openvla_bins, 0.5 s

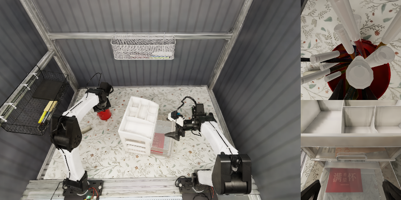R 98 150 781, -88 16 44, 18 -75 64, 96. L -331 57 944, -33 33 88, 86 -29 43, 30. Camera 886, -1 -63 -77

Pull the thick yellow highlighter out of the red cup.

128 128 128 128 128 128 255 127 128 128 128 128 128 80
